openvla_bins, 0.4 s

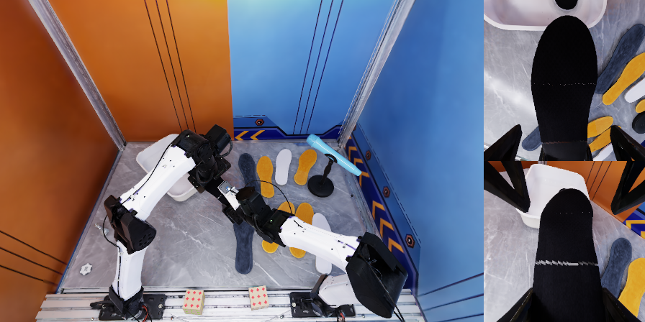R -36 136 812, -50 -19 85, 69 -68 25, 64. L -102 64 810, 5 42 91, 71 -65 26, 90. Camera 878, -1 -65 -76

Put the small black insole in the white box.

128 129 128 128 128 129 131 128 128 128 128 128 128 255
